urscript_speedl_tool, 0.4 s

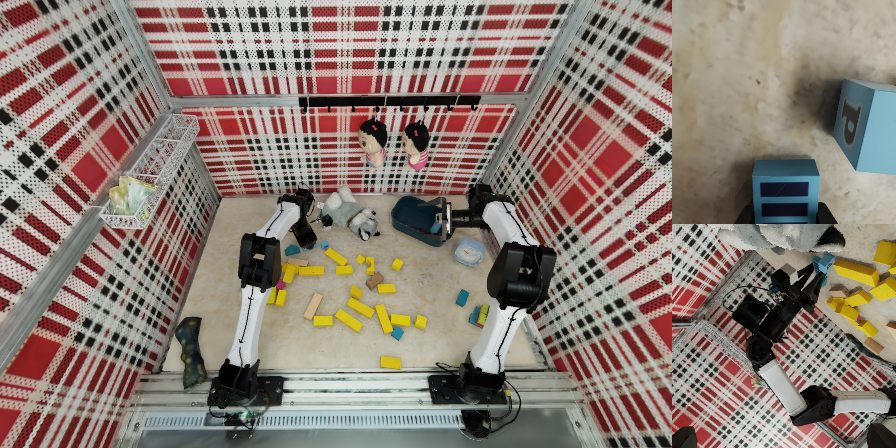R 269 671 560, -93 30 22, 4 66 -75, 86. L -110 871 606, 15 99 5, 46 -2 -89, 28. Camera 888, 0 78 63, 100 1 0

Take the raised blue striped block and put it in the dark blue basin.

speedl(in_tool([-0.002, 0.002, 0.000, 0.00, -0.02, 0.02]), a=5) # right
rq_move(12) # right
speedl(in_tool([0.162, 0.036, -0.232, -0.24, 0.93, -0.29]), a=5) # left
rq_move(207) # left
